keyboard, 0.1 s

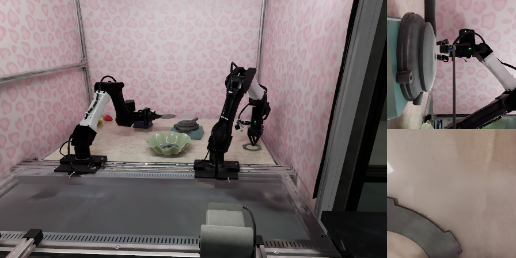R 335 522 1277, -2 100 0, 46 1 89, 41. L -202 424 1438, 100 -2 -5, -2 -100 2, 2. Camera 536, 0 33 94, 100 0 0

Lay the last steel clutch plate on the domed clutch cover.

R> x30 L> x2
